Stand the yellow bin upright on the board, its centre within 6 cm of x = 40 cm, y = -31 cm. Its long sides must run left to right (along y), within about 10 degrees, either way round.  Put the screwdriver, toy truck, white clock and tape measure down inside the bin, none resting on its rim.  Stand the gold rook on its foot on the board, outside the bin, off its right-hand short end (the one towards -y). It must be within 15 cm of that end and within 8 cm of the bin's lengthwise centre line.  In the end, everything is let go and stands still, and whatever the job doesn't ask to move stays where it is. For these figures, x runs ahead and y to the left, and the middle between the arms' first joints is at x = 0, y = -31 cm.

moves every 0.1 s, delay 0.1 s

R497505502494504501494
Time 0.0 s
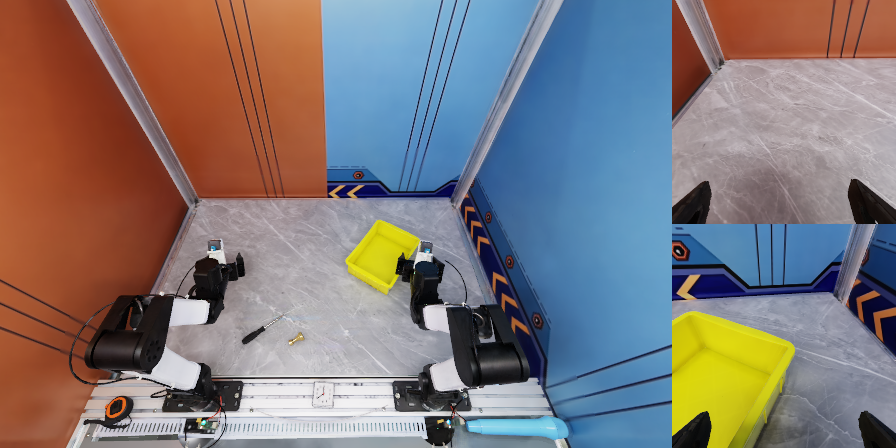C549 R567693380520532593598496480095 L404696382481535592598510516094

R494511503488509502494
R483506512482513504488
R476499519480517505488
R470498520478519506488
R469503515475520506488
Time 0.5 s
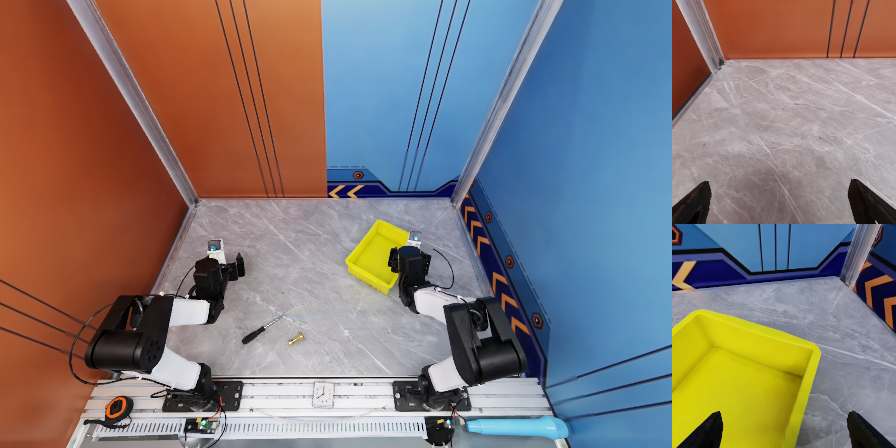C549 R558691387525545586597497474078 L404696382481535592598510516094

R469507508473521507488
R468507505473521507488
R466504502474521507488
R464502499474521507491
R465501497477519506500
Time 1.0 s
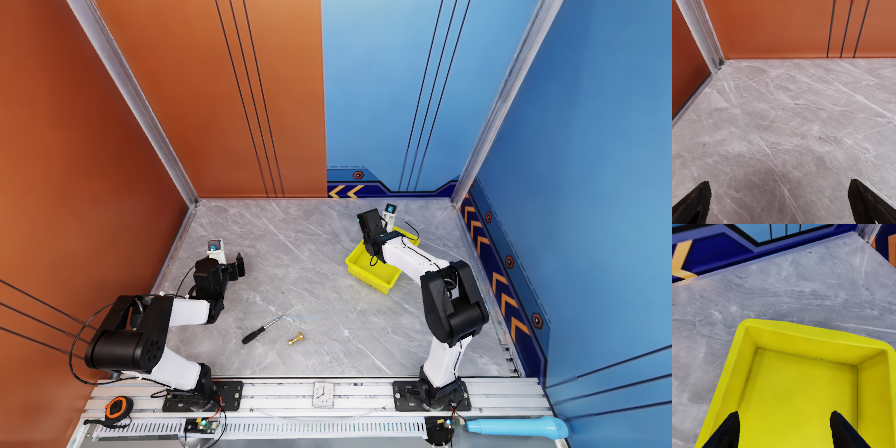C549 R538688399531568566591500458056 L404696382481535592598510516094

R466500496479518506500
R474501494484513505500
R480501496488509504500
R492503490491506501500
R499503490493504500500
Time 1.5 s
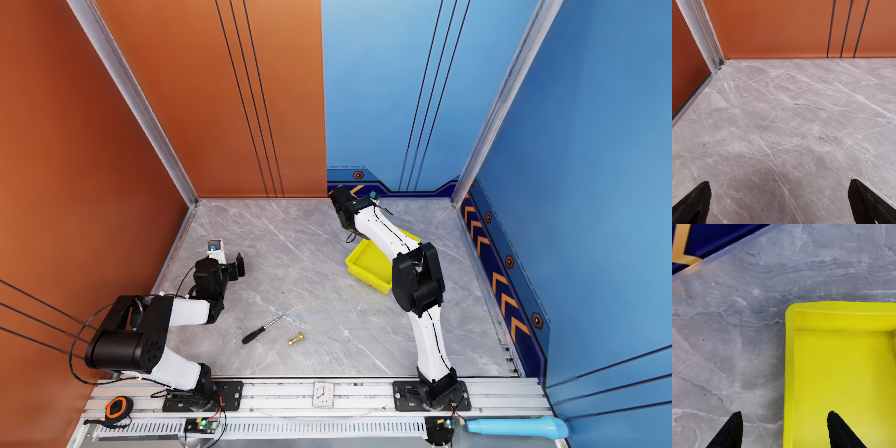C549 R524685405532580550584501445054 L404696382481535592598510516094

R501504489495503499500
R501502493497502499500
R500501496
R499500497
R499500498
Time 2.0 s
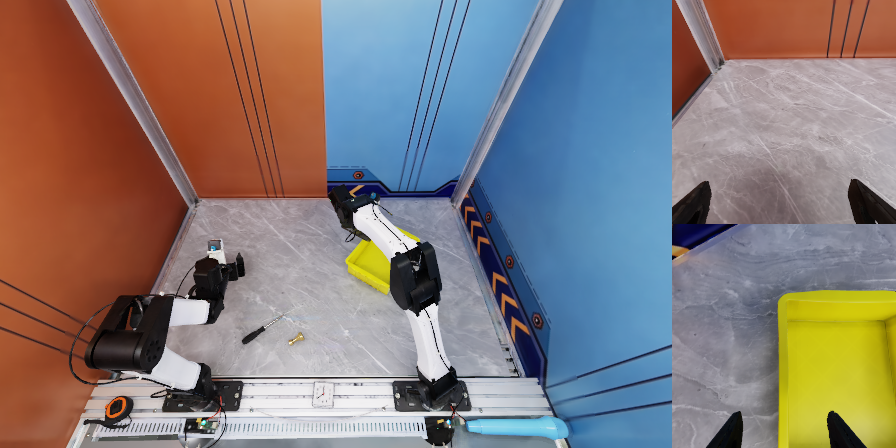C549 R524686403534582546582498443054 L404696382481535592598510516094

hold
hold
hold
hold
hold
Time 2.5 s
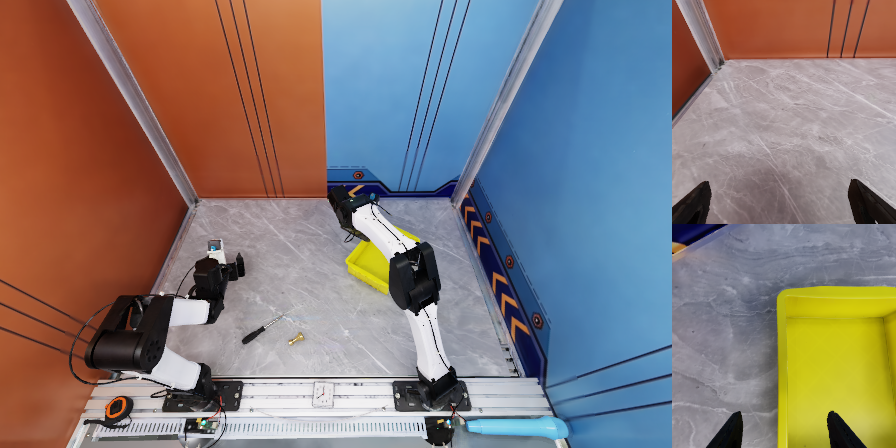C549 R524686402534583545582498442053 L404696382481535592598510516094

hold
R497515501493501505500
R493532502485502511500
R495547504485502511500
R501557503488502509500
R507548498491502505500
R505537498495502504500
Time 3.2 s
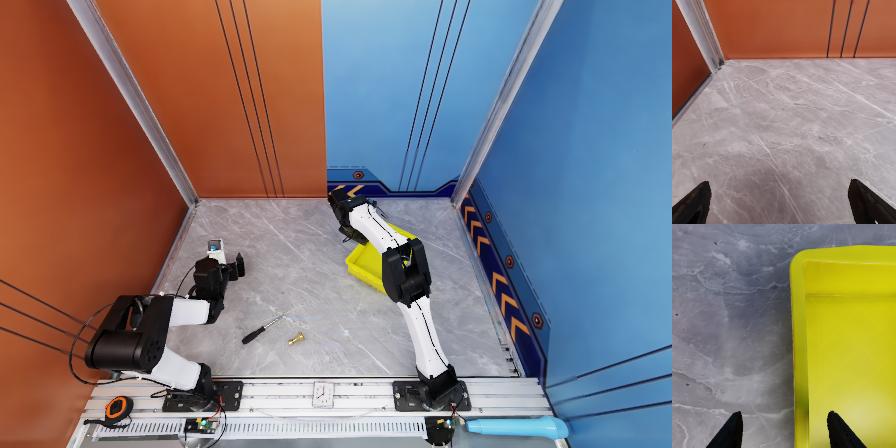C549 R522699404529590534581496442053 L404696382481535592598510516094

R502521500498501504500
R502513500499501503500
R502507500499501502494
R503506500499501502494
R504506499499501502488
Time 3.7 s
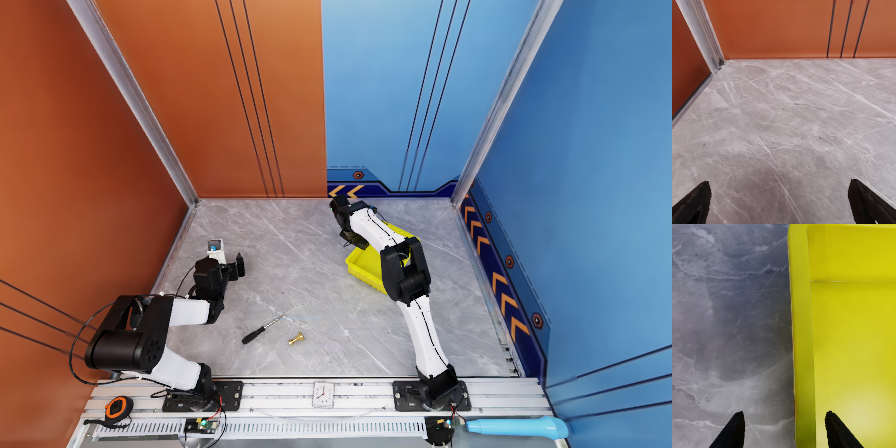C549 R522705404527591532581496441049 L404696382481535592598510516094

R504506499499501502488
R504505499499501501488
R503501500499501501488
R501499500500500501488
R500499500500500500488
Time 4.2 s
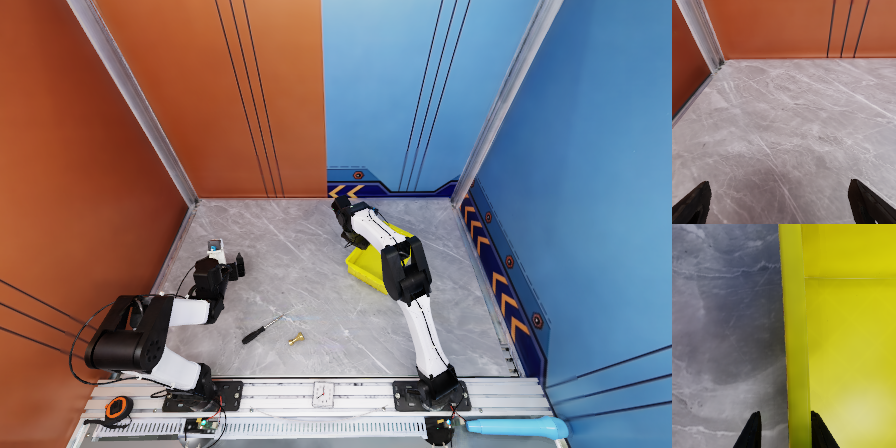C549 R523707404526591531580497441027 L404696382481535592598510516094

R500499500500500500488
R500499499500500500489
R500499499500500500491
R500499499500500500494
R500499500500500500495
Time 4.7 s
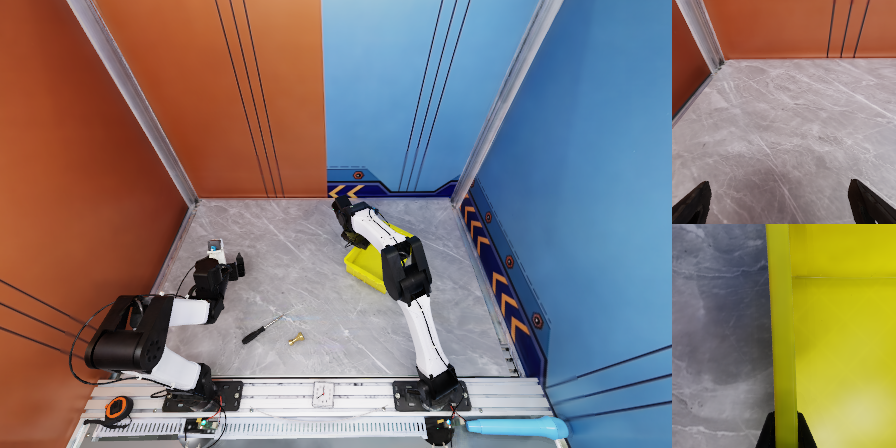C549 R523707404526592531580497441010 L404696382481535592598510516094

R500499500500500500495
R500499499500500500495
R500499499500500500504
hold
hold
hold
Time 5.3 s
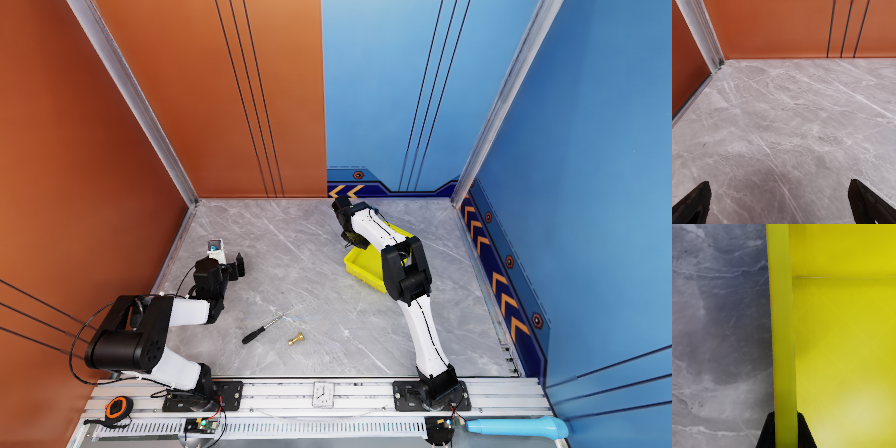C549 R523707404526592531580497441009 L404696382481535592598510516094

R499484498500497500500 L504502496494502501494
R498470497499494499500 L508503493488504502494
R485461489500476500500 L524508485478511504488
R473452484503458501500 L538510481472517507488
R466458475504446501500 L551523465463525509488
R458463472506439502500 L555538449455529511488
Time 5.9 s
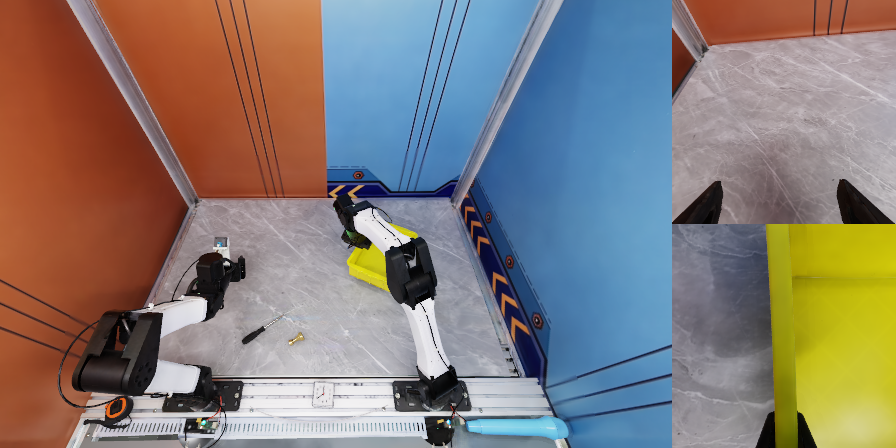C549 R521702398519593530590495457009 L411696379488549586599515505077

R453474472507436502500 L550542428450532513488
R453483472506435502500 L545539415448534515488
R455486472506435502500 L533525401448534515488
R455485471506435503500 L524514393449534516490
R455482470507435504500 L512500389451532516495
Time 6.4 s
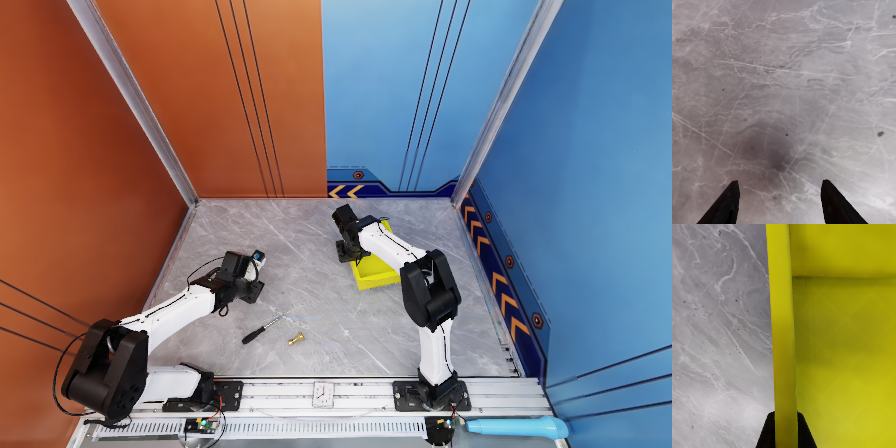C549 R509699383493595531596498528009 L431705357506587548588519455055

R454481469508434505500 L503490389454531516500
R455481467508434506500 L496485411464524512500
R456483465507434506500 L493484433473518509500
R457488465507436507500 L493488457482510506500
R457493464506437507500 L494492473489505503500
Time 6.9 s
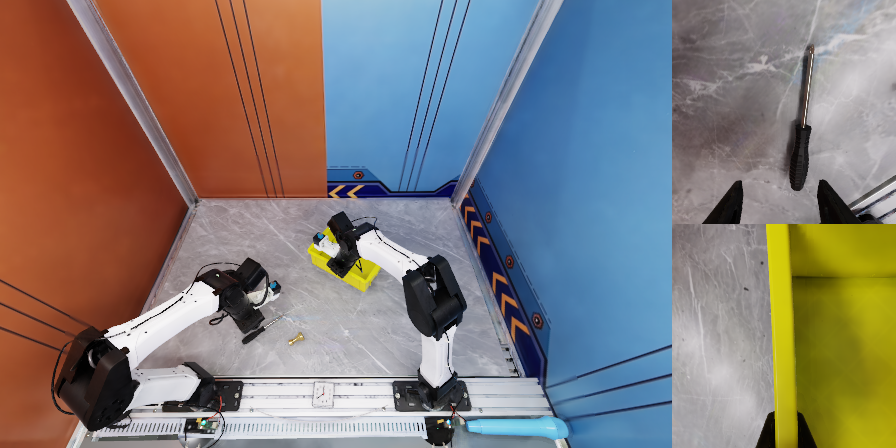C549 R495698368469594514546502589009 L435702327500600505565504424052

R463507473505450507500 L496495483493503501500
R468522482504462506500 L498495488495502500500
R478526491503476504500 L499496491497502500500
R486524495502485504500 L499496492497502500500
R488511498502490504500 L500496494
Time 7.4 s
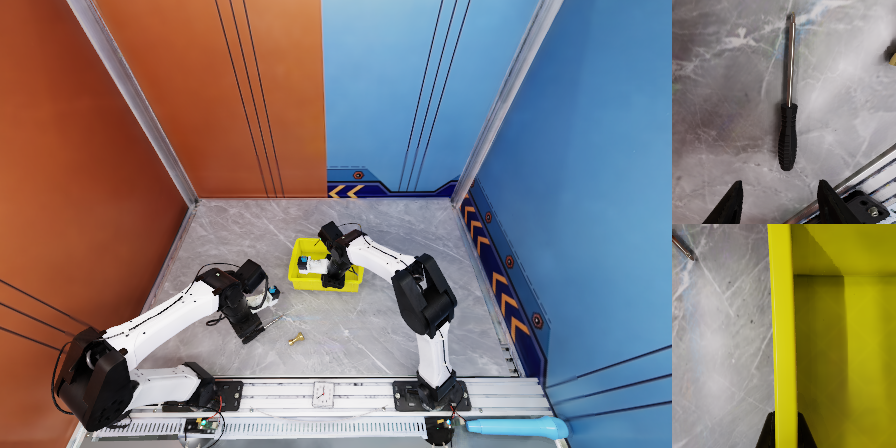C549 R489704360464593501507502600010 L435701324499600501563502423052

R490506497500493504500 L500497497
R490504496500494503500 L501498499
R491504496499495503500
R491503496499495503500
R491503496499495503500
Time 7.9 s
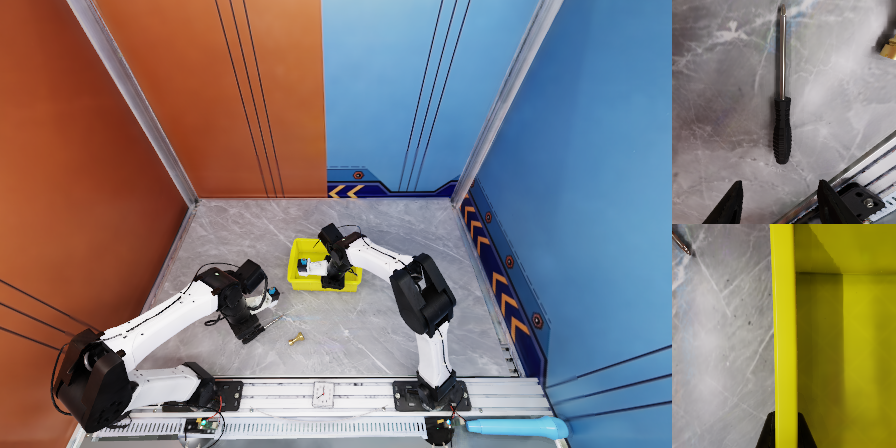C549 R488706361463593502503499600009 L435700323499600499562500422052

R492503496499496503500
R493502496498497502500
R495501495498498501500
R497501496
R498500496
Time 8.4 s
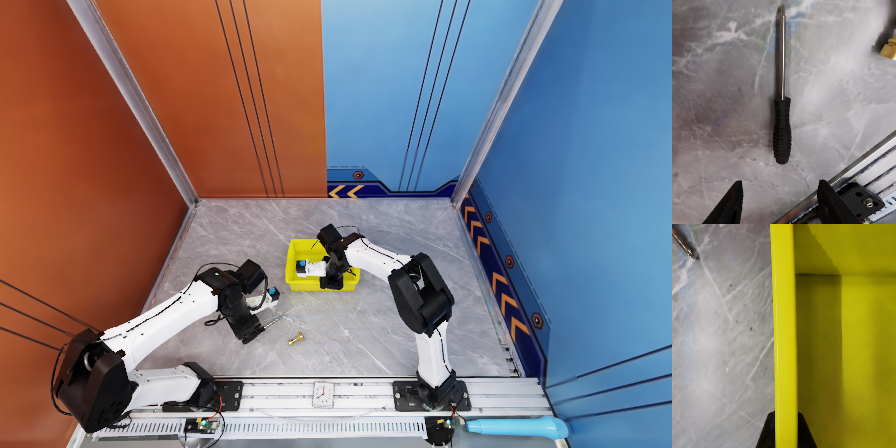C549 R486706360461592501500499600009 L435700323499600499562500422052

R499500497
R499500498
R500500498
R501500498
hold
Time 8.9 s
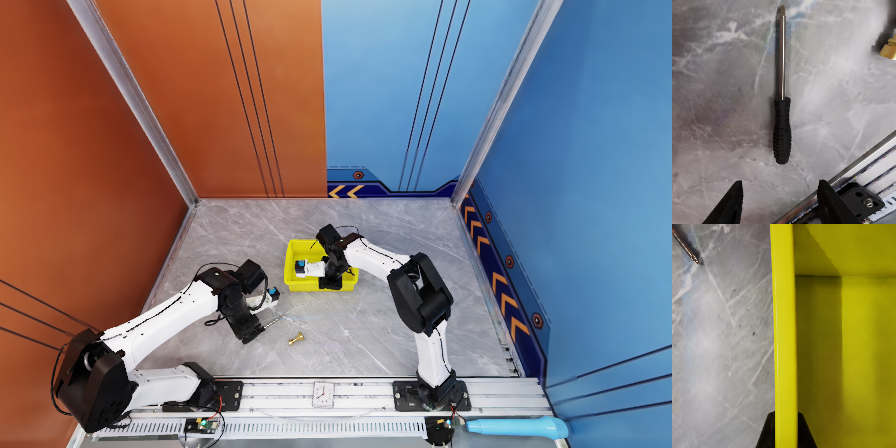C549 R485706360460592500499499600009 L435700323499600499562500422052

hold
R501500499500501500536 L502513503502498499500
R501500499500501500536 L504525506503497498500
R502500502501501499522 L503540504502497499500
R503500505 L500548500
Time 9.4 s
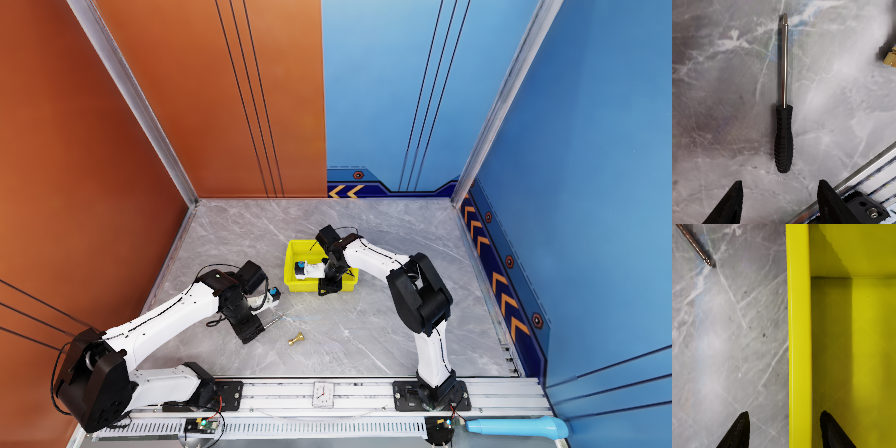C549 R485707358460592497498503600045 L435703324500600501563501422052

R505485503501501498500 L499542498499498501500
R507469501500501497500 L498531498
R504455504502501499500 L500518501
R500446509505501501500 L499511500
R502459506505501501500 L498508499499498501494
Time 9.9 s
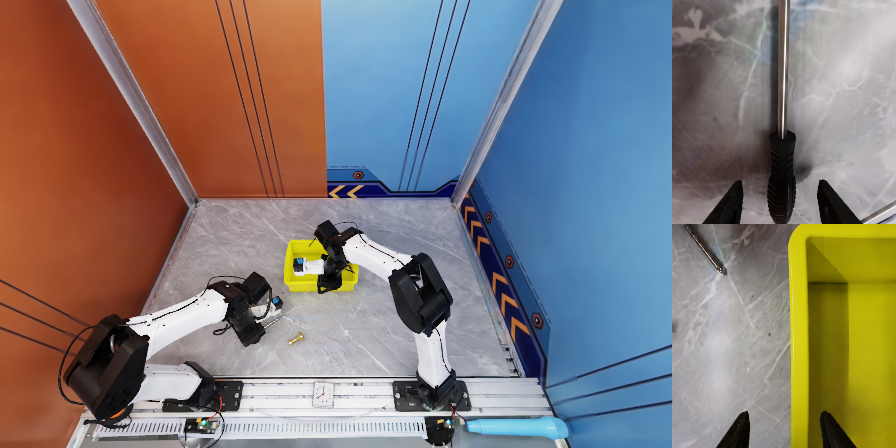C549 R485701358461592495498505600045 L435715323500600500563500422052

R504471504504501500500 L497507497498498501494
R506482502503501500500 L496507495498498502488
R505485503504501500500 L496506496499498501488
R503485506505501501500 L496506496499498501488
R502485507505501501500 L497504497499499501488
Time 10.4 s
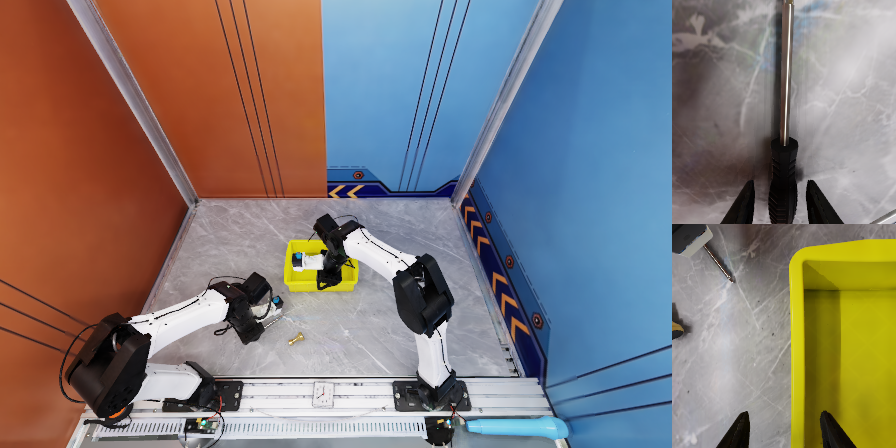C549 R485696358462592495499505600045 L435716323500600500563500423035

R502486507505501501500 L499502499499499501488
R501488505504501501500 L499501500500500501488
R501493503 L499500500500500501488
R500498502 L500500500500500500489
R500501502 L499500500500500500490
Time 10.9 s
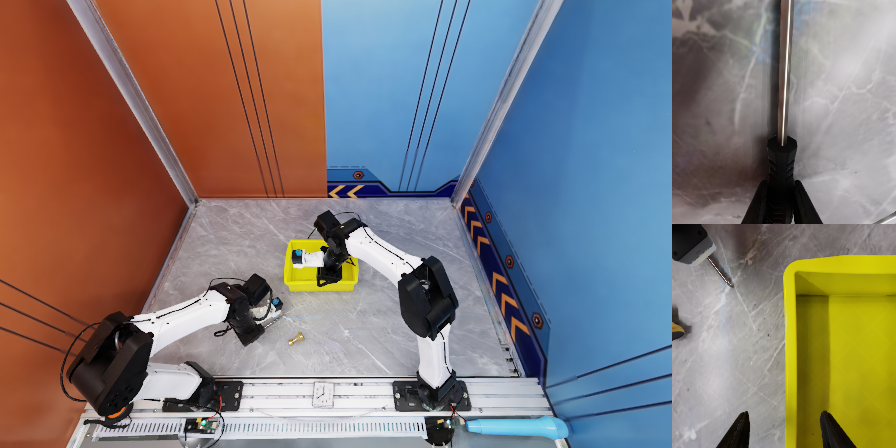C549 R485691359461592499499501600045 L435717323499600499564500423019

R500502501 L499500500500500500494
R500502501 L500500500500500500494
R500502501 L500500500500500500494
R500502501 L500500500500500500504
R500502501
R500502500
R500502500
R500502500
R500502500
R500502500
R500502500
hold
R500502500
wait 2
R501503486500492501528
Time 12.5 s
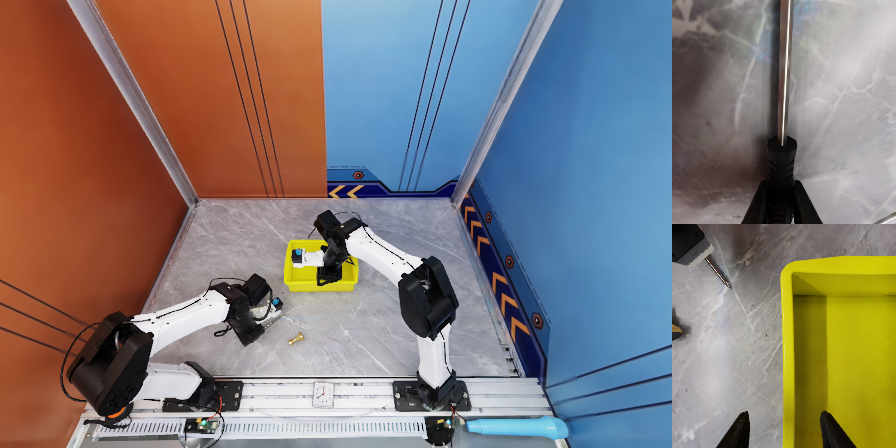C549 R485691359460592499499500600045 L435717323499600499564500423019

R502504472500485502528
R506505445500474503515
R507499425501465506500
R506494411501458508500 L497485495498500502500
R505494406501455509500 L494470491496500503500
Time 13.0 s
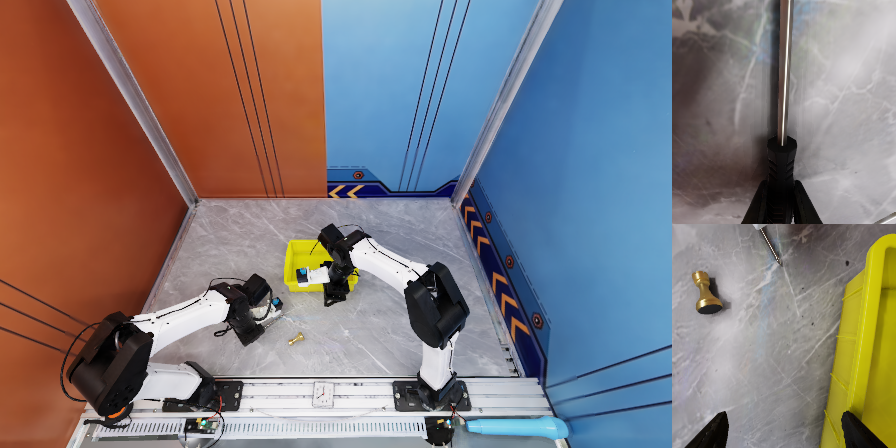C549 R490696344462592489479503598072 L435717322499600499564500423019

R507499406499455508500 L499444501498503503500
R511503404497456506500 L505425513501506502500
R512503404496456506500 L518427537505513503500
R514503404495457505500 L527440552506519505500
R515503404495458504500 L533465562505524508500
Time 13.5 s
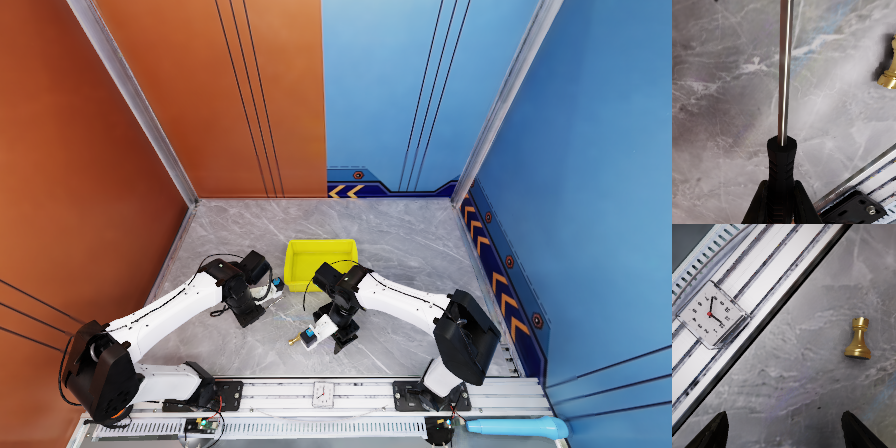C549 R492696309467589469432500573072 L439694332499600505560504420019

R517504405494459503500 L537481569506527509500
R518504405494459503500 L538489572508528508500
R519504406493460502500 L540490576509529507500
R518504408493460502500 L542493579510529505500
R518504409493461501500 L544495580511529504500
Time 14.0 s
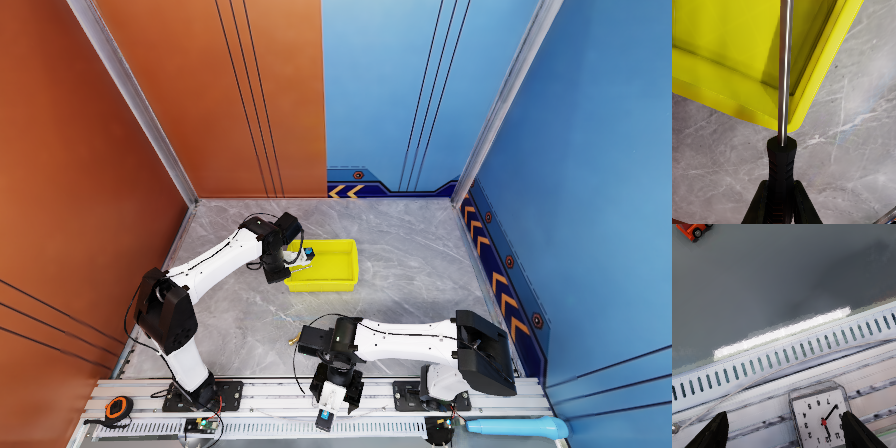C549 R497699272488587452403500526072 L456688362494599514534516407019

R520506411493461500500 L542507576512527503500
R520508412493461498500 L542517573512525501500
R516505416493463498500 L533534557510519500500
R513502418493464499500 L526545545509514499500
R511501434494471499500 L514549526506508499500
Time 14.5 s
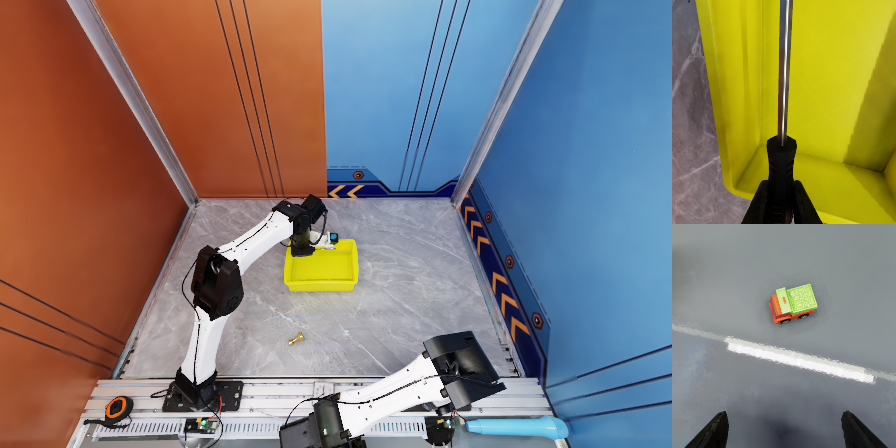C549 R504703237517584448404502473072 L472696388497596527507527404019

R512501449495477499500 L507550515504505500500
R510499473496487498500 L503540509503503500500
R509498487497492498500 L502529507502502500500
R508497495498496498500 L503514508503502499500
R508498496498496497500 L504506508503502499500
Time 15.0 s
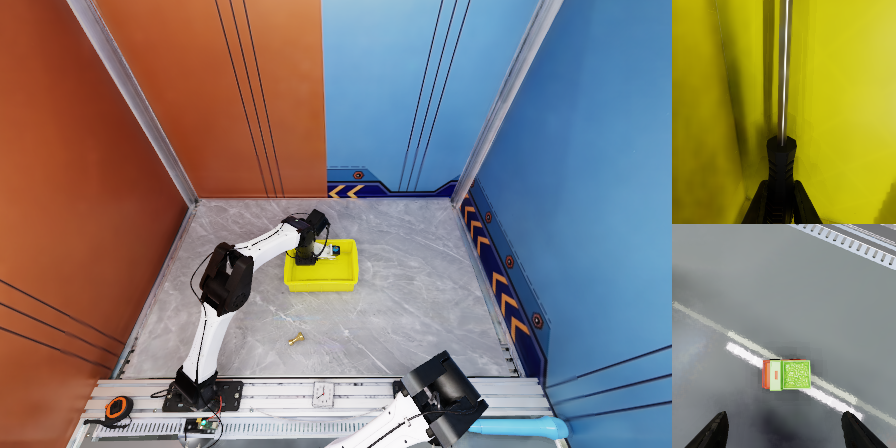C549 R505704222527582450412500453072 L473713390497596527502527404019

R509498496498496497500 L503504507
R508498496498496497500 L502504505
R508498497499497497500 L501504504
R506499498 L501504503
R504499499 L501504502
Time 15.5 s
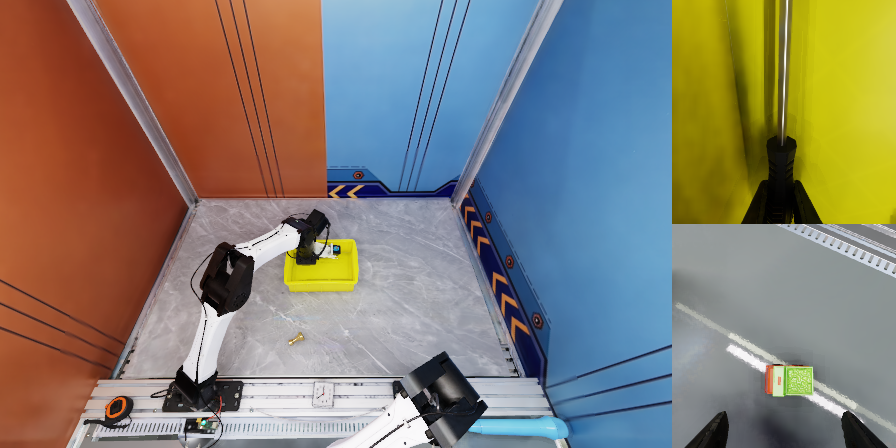C549 R506703221529581449413500451072 L473713391498596530501530404019

R502500500 L500504502
L500502501
hold
hold
hold
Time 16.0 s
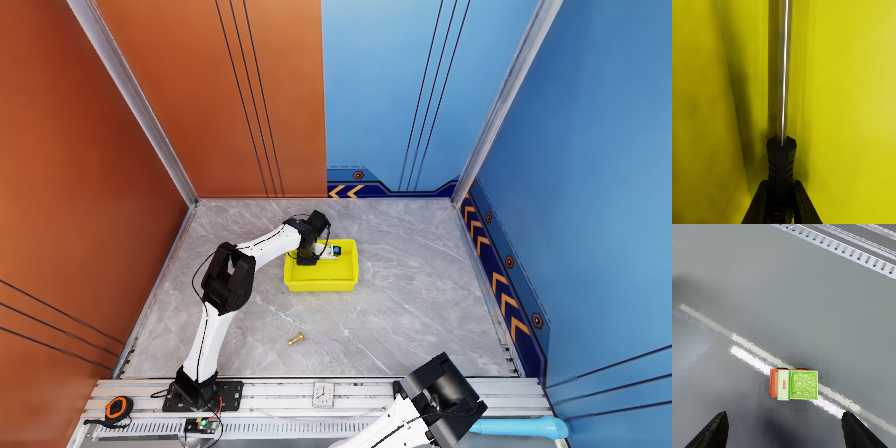C549 R507703221531581449413502450072 L474714392498596529500529404019

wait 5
R495511494500502502500 L499499500500500499514
R490522489499504503500 L499499501500500499514
R493534485499504503500 L497487497498500501510
R500543487500503501500 L494475494497499502500
R505537491501502500500 L495453494497500502500
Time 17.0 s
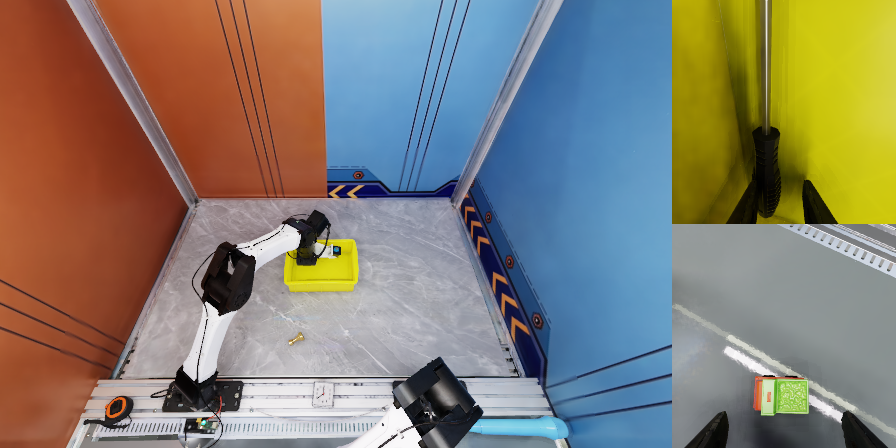C549 R506709217529581448413500450072 L473714391498596529500529404032

R504528494501502500500 L496436495
R500514497 L498435498500500500500
R499508499 L498444499501500499500
R500506501501502500494 L495468494
R501506503501502500494 L493486492497500502500
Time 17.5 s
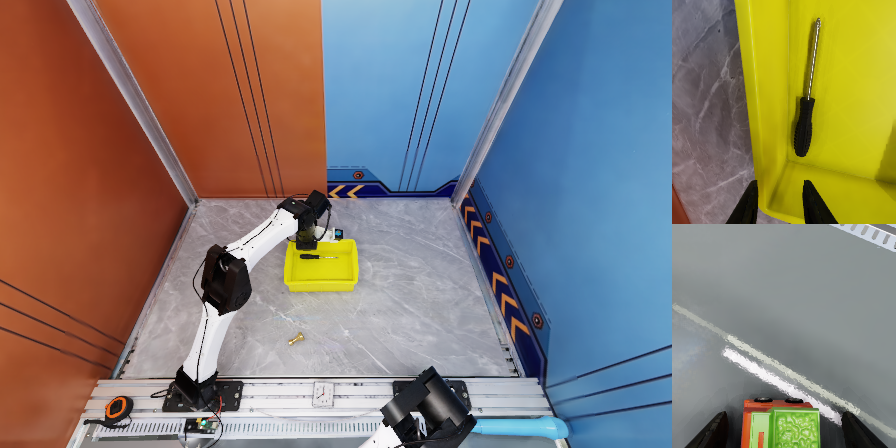C549 R507716215529580448413500451071 L475693394500595532501532405032

R502506504502502499488 L493496492497500502500
R503506504502502499488 L495495495
R502504503502501499488 L497494497
R501503502501501500488 L497494497
R499502502501501500488 L498494498
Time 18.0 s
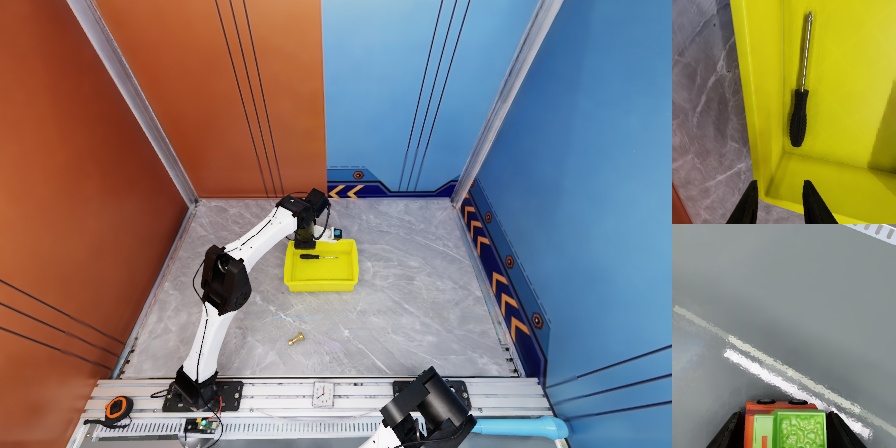C549 R508717215529580448412501452049 L474692392498596529500529404032

R500502502501500500488 L499494499
R500501502501500500488 L499494500
R500501502501500500494 L500494500
R500501502501500500494 L501494501
R500501502501500500494 L501494500
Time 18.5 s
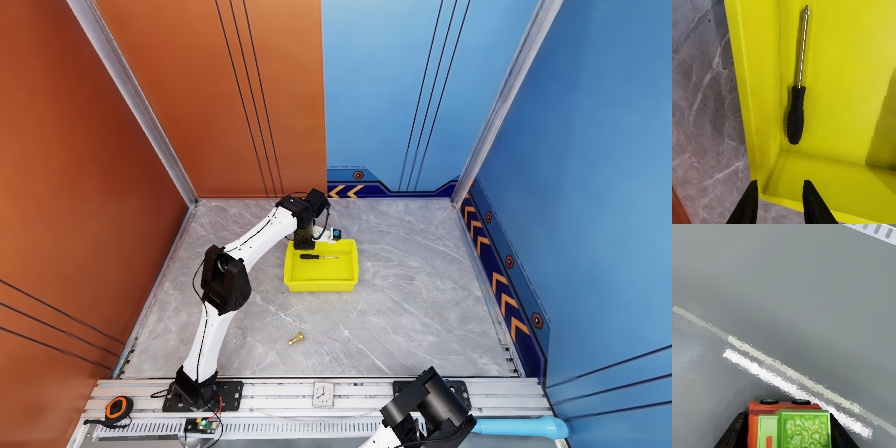C549 R507717215529580448412501452047 L473692392497596529500529404032

R500501502501500500504 L501495500
L501497500
hold
hold
hold
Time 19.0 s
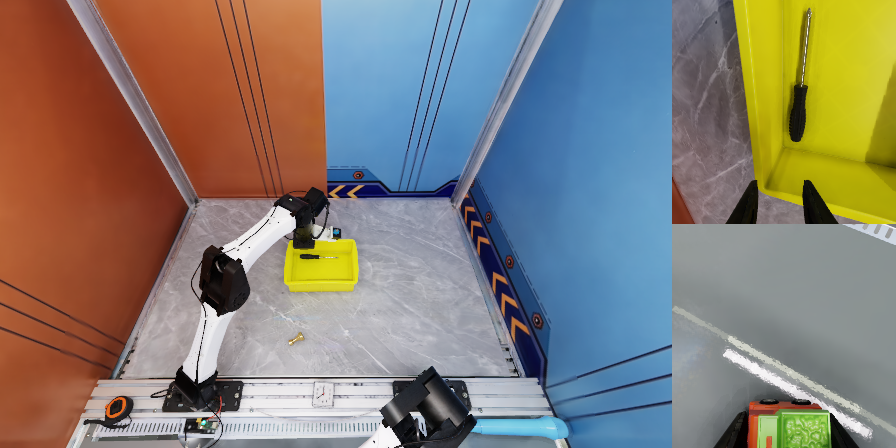C549 R508717215529580448412501452047 L473691392498595530500530405032

hold
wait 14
R501487502500501499500 L494491495498493497500
R503473506501501498500 L487481489496487494500
R496461526501509499500 L469478479495472487500
R486450544499517502500 L452475471496460480500
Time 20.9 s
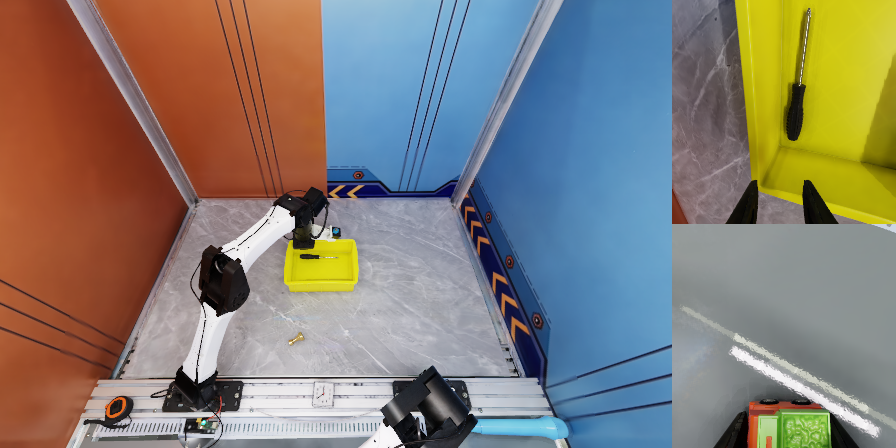C549 R509717217531582451412506453047 L472690391499596528506528404032

R476451563496526504500 L437483464497451476500
R478461575495529503500 L437491466500447473500
R481474579496530501500 L438500467505444471500
R482480579496529501500 L437507467507442471500
R480479578496529502500 L436507467511442472500
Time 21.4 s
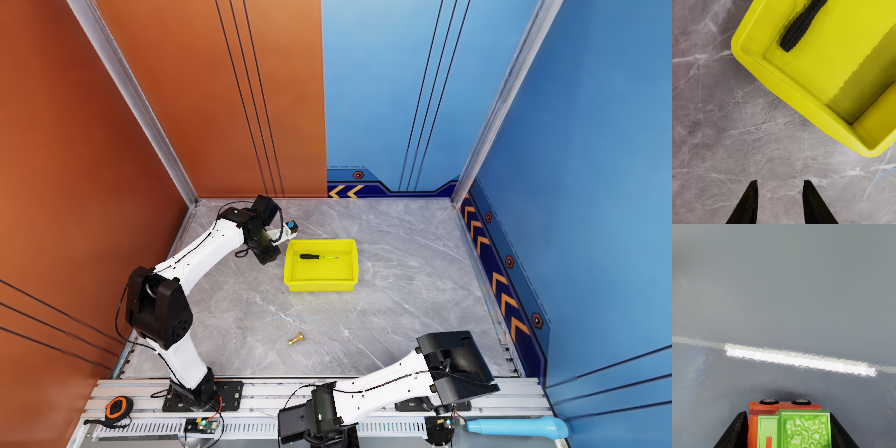C549 R499704247509583445401504491047 L444685372506596527565517426032

R479478578496529504500 L437504469515442474500
R477477578496529505500 L451503476514454480500
R473475579497529506500 L463503482512465486500
R468474580498530507500 L482502496507479491500
R468477582498531505500 L492504502504488494500
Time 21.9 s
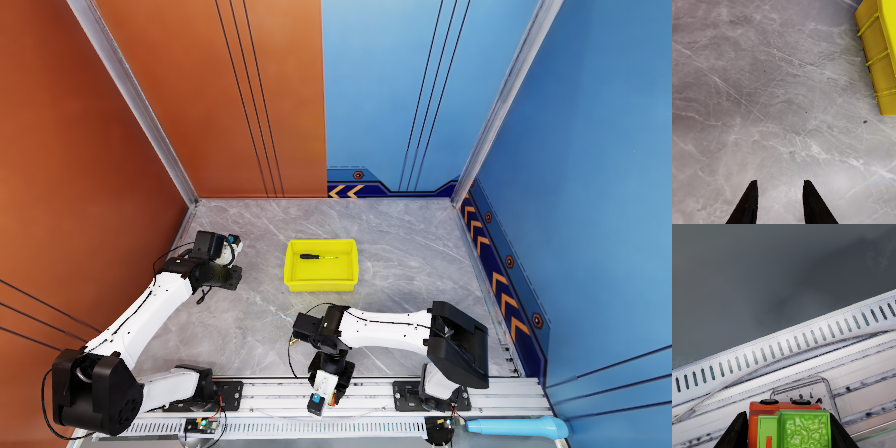C549 R491700283483583447407505537047 L420687357506589546598504479032

R470479582498532504500 L498503506502494497500
R470479584498533504500 L499504505501496498500
R469479586498535504500 L499504503
R469479587498536504500 L498505502
R468479589499536504500 L498505501
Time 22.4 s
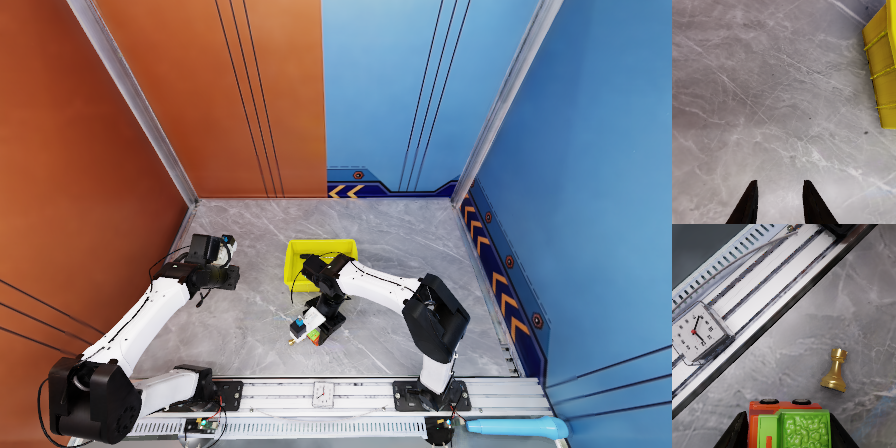C549 R481696323460584462435504576047 L420687357506587549599501486032

R468478590499536505500 L499504501
R467479593500537506500 L500503500
R468480595501537506500
R468490592502535507500
R468500588503532508500
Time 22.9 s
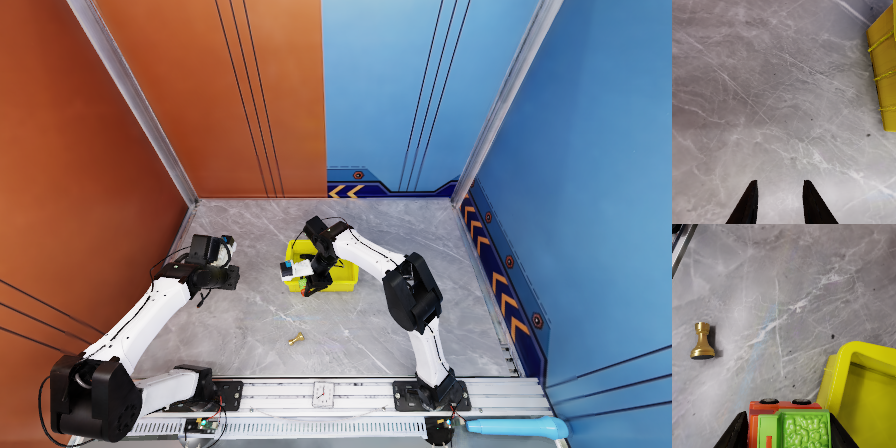C549 R472694355449584482471503596047 L419688358506587549599501487032

R473519568503524508500
R477532553504518508500
R483537532503510508500
R486537520503506508500
R489526512503503507500
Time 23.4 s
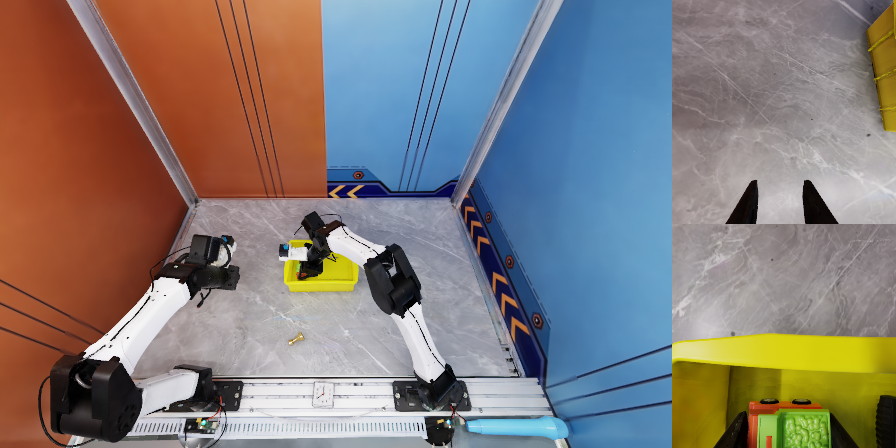C549 R467709374447585496496503600047 L419688358506587549599501487032

R490515511503502507500
R489501511503501507500
R491501507502501506500
R492501505501501505514 L485502493498493500540
R493501504500501505512 L469503486496485501540
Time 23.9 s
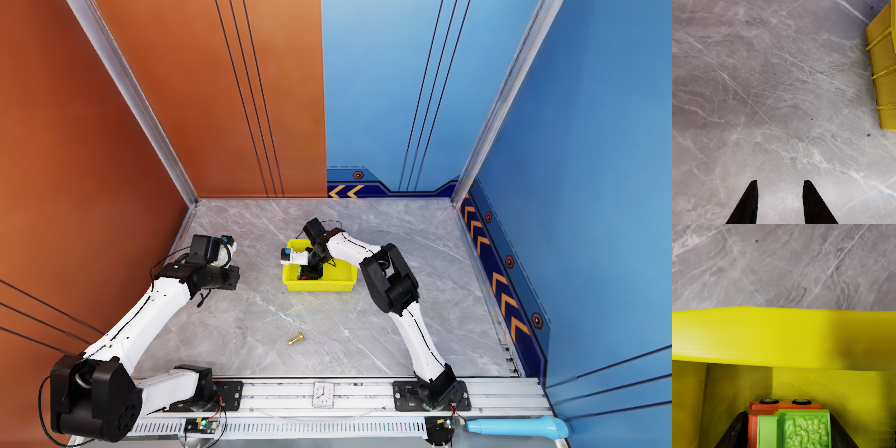C549 R467715375446584498498501600048 L419688358506587548599500488041

R496486500498500503508 L445505470494471500532
R497470498497500502500 L431504456493462500512
R498444495 L427505439492453499507
R497419495500501502500 L430506429491450499500
R502415476503502499530 L442509418490445496500
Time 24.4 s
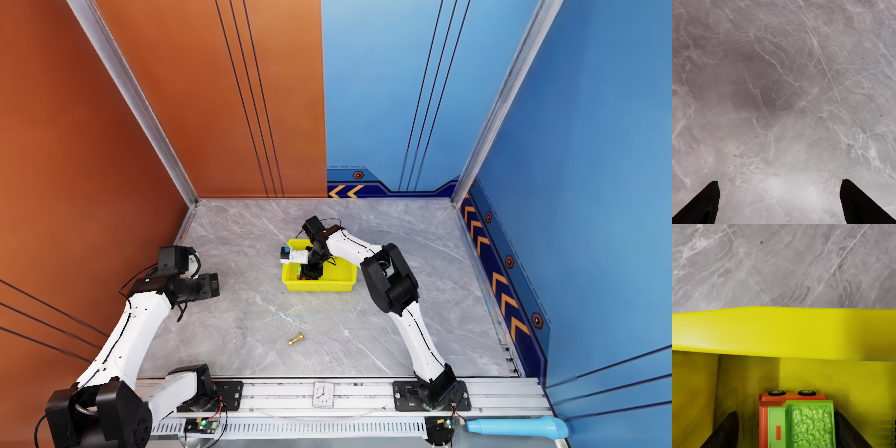C549 R467711375448585495499505600059 L396690345487590542595499531083

R508417457505503496530 L451510411489441494500
R515439431505504491516 L463510410489436491500
R517465413503503488500 L471510411490433489500
R521489407501504485500 L474510421492431486500
R522499412501506484500 L475509429494429485500
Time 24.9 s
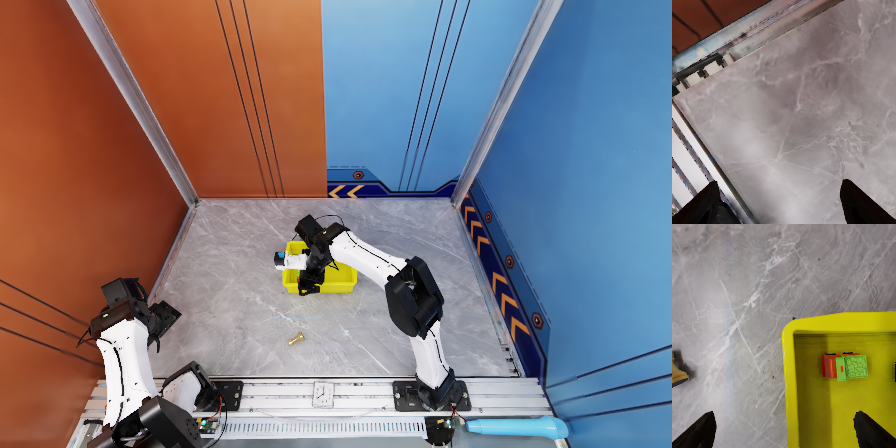C549 R473692352460592499501502600088 L375692314471594516541497591083

R523499417502508485500 L475507437498429488500
R523496418503509486500 L473504443500428491500
R523495416502509487500 L472499446500430498500
R523496416502509487500 L472497447499431502500
R522499417501509487500 L477496457498446503500
